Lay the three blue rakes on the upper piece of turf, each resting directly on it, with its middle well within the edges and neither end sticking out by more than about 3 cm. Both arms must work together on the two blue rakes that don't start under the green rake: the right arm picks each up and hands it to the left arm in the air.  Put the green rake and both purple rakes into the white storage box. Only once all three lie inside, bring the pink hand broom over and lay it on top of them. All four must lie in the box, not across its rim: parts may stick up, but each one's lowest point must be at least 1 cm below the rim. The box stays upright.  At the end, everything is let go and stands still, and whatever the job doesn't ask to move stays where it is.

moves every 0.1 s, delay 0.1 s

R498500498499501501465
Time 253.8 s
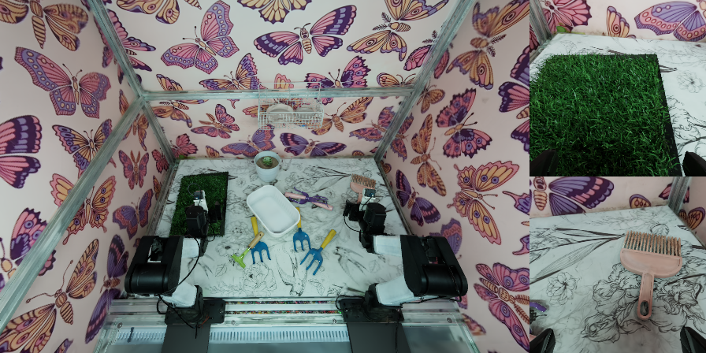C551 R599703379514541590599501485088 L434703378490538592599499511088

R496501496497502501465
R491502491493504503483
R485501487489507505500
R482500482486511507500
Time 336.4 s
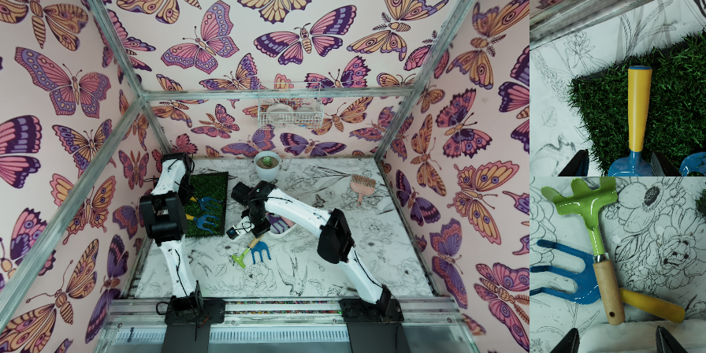C551 R487702344485599495440495579053 L409700369473594480527528592043

R499516489495488497500
R500517489496488497500
R501518488495488497500
R501519487495488497500
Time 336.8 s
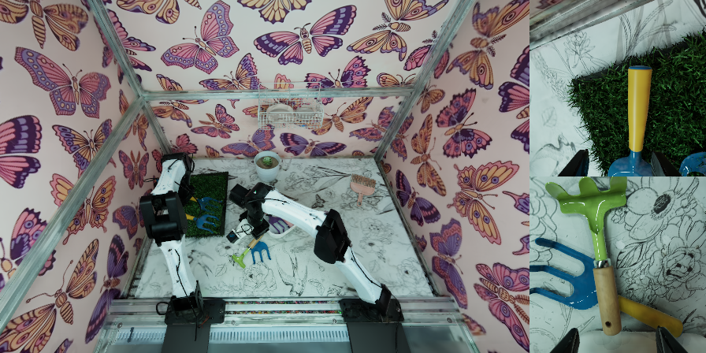C551 R485704343486599494432495573053 L409700369473594480527528592043

R501521488495488497500
R501519488495491497500
R501516489495493497500
R501514489495495497500
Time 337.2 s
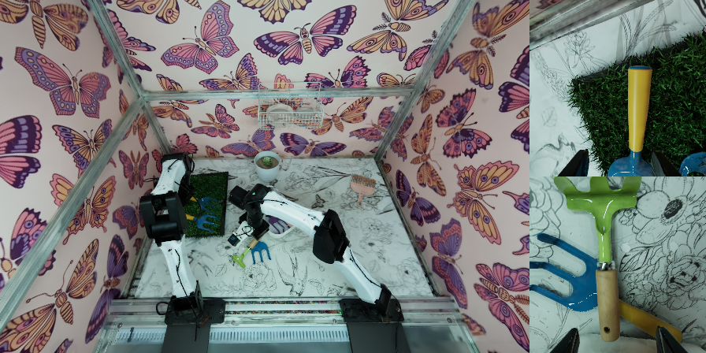C551 R485706343487599493427495568053 L409700369473594480527528592043

R501513489495496497500
R501512489495497498500
R501510490496497498500
R502509491496498498500
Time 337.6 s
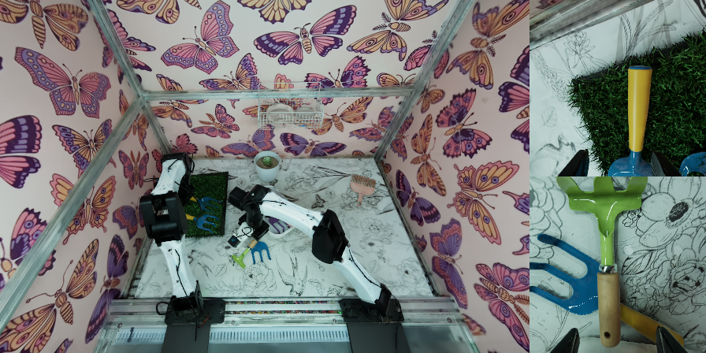C551 R485707342488599492425496566053 L409700369473594480527528592043

R503508493497499498500
R504507495497500498500
R503504497
R502501499
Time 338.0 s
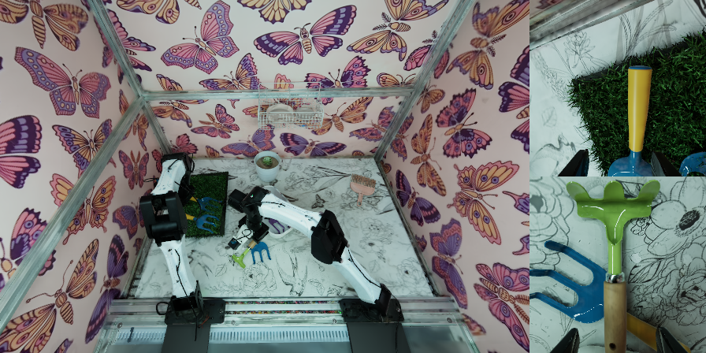C551 R485709340489599489424499565053 L409700369473594480527528592043

hold
hold
hold
hold
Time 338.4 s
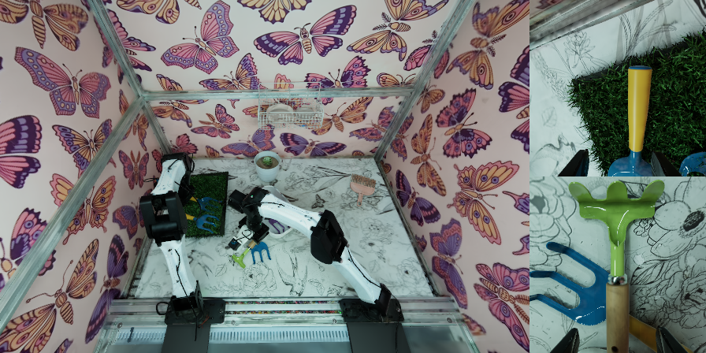C551 R486710340490599488424500565053 L409700369473594480527528592043

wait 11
R500508502
R501515503501500499500
R500516504
R496514506503500502500
R495513507503500502500
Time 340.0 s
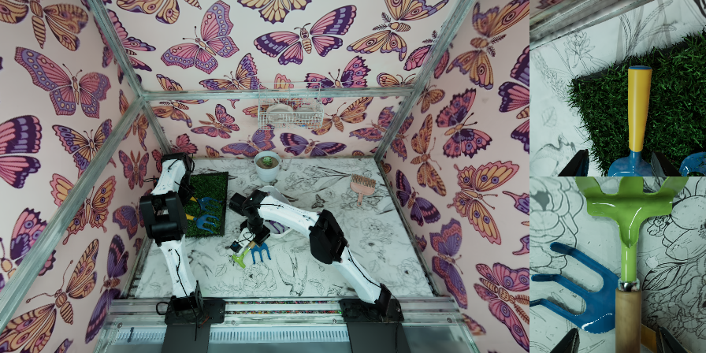C551 R487714339493599486424503565053 L409700369473594480527528592043

R494512507503500503500
R493509508504500503500
R494510507503500502500
R495506507503500502500
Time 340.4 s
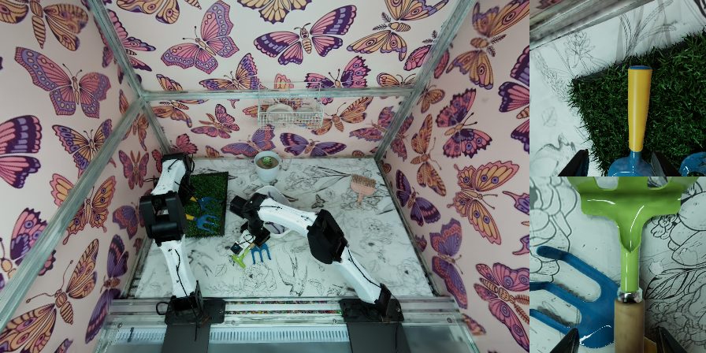C551 R487718339492599486424503565053 L409700369473594480527528592043

R495507507503500502500
R497510506503500501500
R497509505
R496506506503500501500
